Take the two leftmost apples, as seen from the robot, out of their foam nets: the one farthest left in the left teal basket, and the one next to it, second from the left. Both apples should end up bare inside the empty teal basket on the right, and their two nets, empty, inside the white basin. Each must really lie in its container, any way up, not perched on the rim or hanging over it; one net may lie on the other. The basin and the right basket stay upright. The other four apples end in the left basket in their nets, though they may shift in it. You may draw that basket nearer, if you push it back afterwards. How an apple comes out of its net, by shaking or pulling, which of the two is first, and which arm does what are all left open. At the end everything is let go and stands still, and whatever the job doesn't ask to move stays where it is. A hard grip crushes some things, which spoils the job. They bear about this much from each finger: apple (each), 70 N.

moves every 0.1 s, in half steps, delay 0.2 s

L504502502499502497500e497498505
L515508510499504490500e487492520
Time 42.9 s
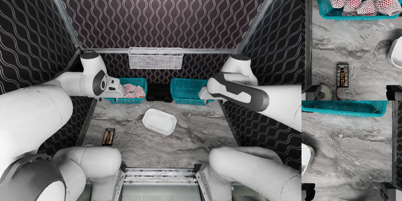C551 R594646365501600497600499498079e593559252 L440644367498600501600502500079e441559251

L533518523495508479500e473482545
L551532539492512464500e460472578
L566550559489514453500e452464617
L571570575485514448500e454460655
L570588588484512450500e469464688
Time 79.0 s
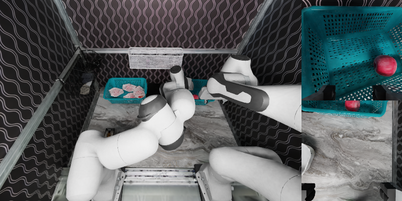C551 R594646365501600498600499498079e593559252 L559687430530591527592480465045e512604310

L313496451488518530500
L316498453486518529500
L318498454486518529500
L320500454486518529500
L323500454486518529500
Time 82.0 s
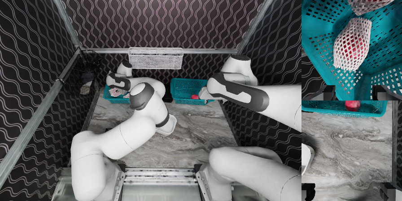C551 R594646365501600498600499498079e593559252 L425690434450586505569544442045e501608331

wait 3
L489520508497502496500
L477542517494506494500
L465556527491510495500
L459560534489512496500
L461554534492514498500
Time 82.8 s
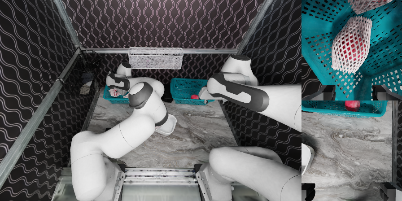C551 R594646365501600498600499498079e593559252 L424693435451587503570542441045e500609333

L468548530494512499500
L474542522497510501500
L477540517501510503500
L479538514504508502500
L479538514504508502500
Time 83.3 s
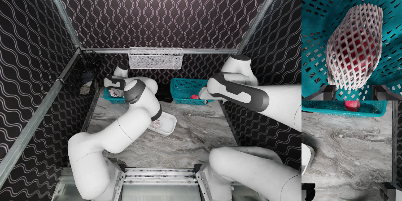C551 R594646365501600498600499498079e593559252 L417703438453588499569536437045e494614342

L484526512504508500500
L489514512504508500500
L493506512505508498500
L494506511505506498500
L494506511505506498500
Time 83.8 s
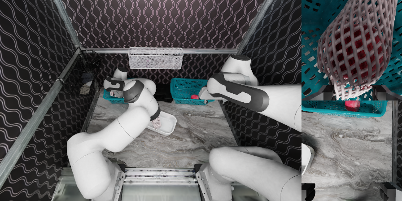C551 R594646365501600497600499498079e593559252 L415708438452588499568536436045e492617344

L494506511507506499500
L495506509504506500500
L495506504
L495504502
L497504501
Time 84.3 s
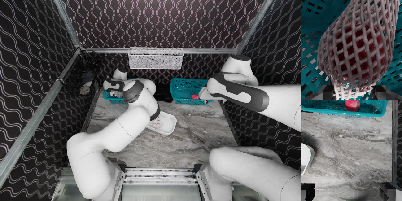C551 R594646365501600497600499498079e593559252 L414708440453588501567537435045e492617344

L498502499
L498502499
hold
L498502499500500500495
L498502499500500500495
L498502499500500500492
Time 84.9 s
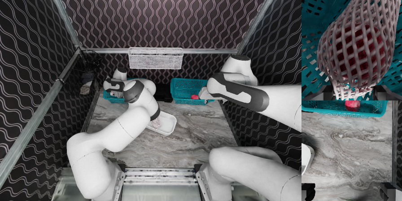C551 R594646365501600497600499498079e593559252 L414708440452588502566537435045e492617344

L503500499500500500492
L503500499500500500495
L505498498500500500492
L506496501500500500492
L506494501501500498492
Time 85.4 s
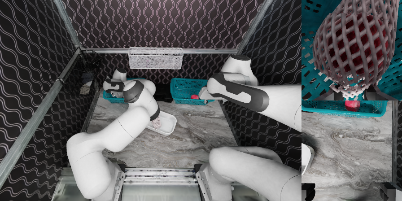C551 R594646365501600497600499498079e593559252 L413709440452588502566537435026e492618345

L504494500501500498492
L504494500500500500495
L503494499500500500495
L507480499507498504495
L512464500514496508506
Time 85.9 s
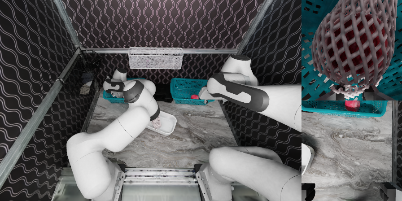C551 R594646365501600497600499498079e593559252 L414709440452588502566537435021e492618344

L515452497518494512500
L518444492521492516500
L519442485521490516500
L518442483521488516500
L513444480521488516500
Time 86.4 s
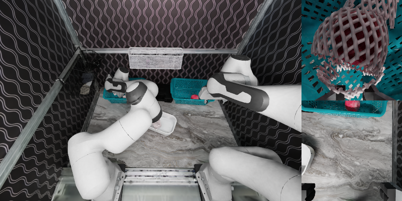C551 R594646365501600497600499498079e593559252 L417704442449585509564545438021e495618341

L511444479522488519500
L508446477521488516500
L507446474521488516500
L504446472521488511500
L500448470522488510500
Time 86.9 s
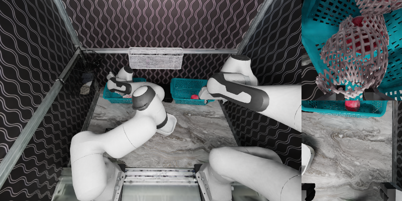C551 R594646365501600497600499498079e593559252 L421694440442580516563556446021e502617334

L498446467522488505500
L495444463522490501500
L493460467516490500500
L495476472510492499500
L496490477505494498500
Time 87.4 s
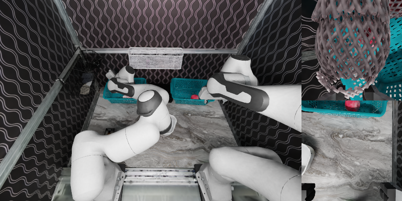C551 R594646365501600497600499498079e593559252 L423685437439576524562564455021e507616327

L496496482504494497500
L497498485504494497500
L499498486504494497500
L500498488
L500498491
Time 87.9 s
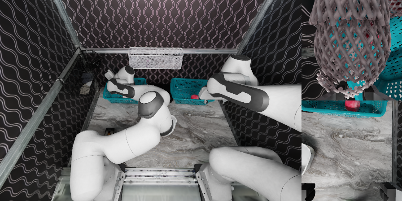C551 R594646365501600497600499498079e593559252 L422683435438575524563566458021e508615325

L500498496
hold
hold
hold
hold
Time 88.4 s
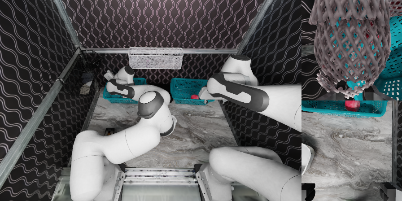C551 R594646365501600497600499498079e593559252 L422682434439575524564565460021e509614323

hold
L522498480497500496500
L545496459495500493500
L581492426489498487500
L607488399485496481500
L629484379481494476500
L639482371479494475500
L643484371478492474500
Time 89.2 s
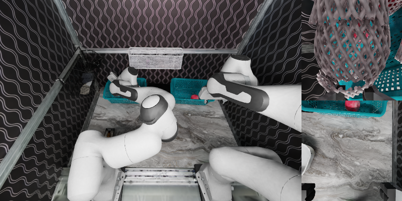C551 R594646365501600497600499498079e593559252 L433681426443579522568561458021e512610313

L642486372476492473500
L642492377476492473500
L641498379476492473500
L640502380476492473500
L642504381476492473500
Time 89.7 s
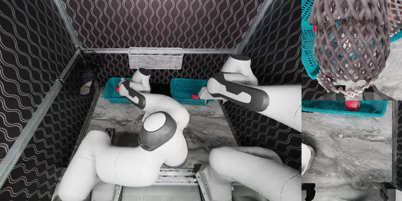C551 R594646365501600497600499498079e593559252 L462679404456589511577544455021e514600288

L644506382476490473500
L645510383477490471500
L646516386475490471500
L648524387474490468500
L649532390474488468500
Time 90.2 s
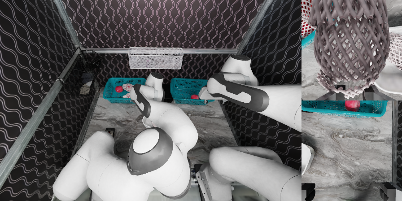C551 R594646365501600497600499498079e593559252 L489681382469595498585526454021e510592271

L651540393473488470500
L645548401474490472500
L637552411476490473500
L607558433479492480500
L580562453484494484500
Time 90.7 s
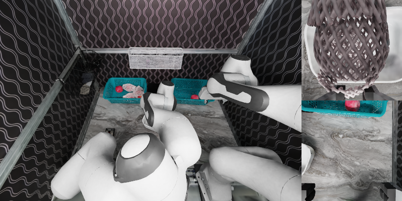C551 R594646365501600497600499498079e593559252 L515689362486598484590506456021e505587264

L551568478488496489500
L532574495493496492500
L520574509497498494500
L515574515
L514554517
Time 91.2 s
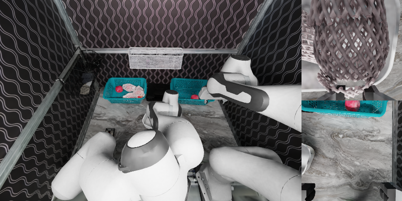C551 R594646365501600497600499498079e593559252 L525701353493597475591496459021e506588266

L514534517
L514520517
L515512515502504496500
L515510515502504496500
L513510514502504496500
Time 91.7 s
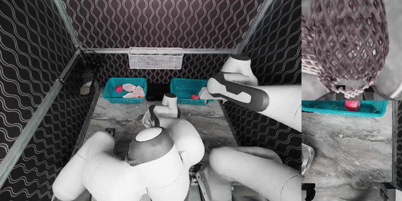C551 R594646365501600497600499498079e593559252 L525708353494596474592496461021e509591269

L509510512
L505510507
L503506504
hold
hold
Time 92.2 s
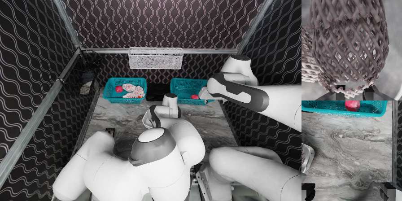C551 R594646365501600497600499498079e593559252 L527709355495597476591495459021e510593269

hold
L499496497
L499496497
L499496497
L499496497
L499496497
L499496497
L499496497
L499496497
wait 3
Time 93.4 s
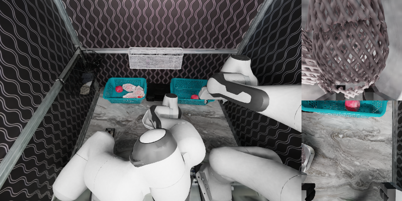C551 R594646365501600497600499498079e593559252 L527710355494597476591495459021e510594269

hold
hold
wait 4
L498500499500500500518
L498500499500500500518
L498500499500500500514
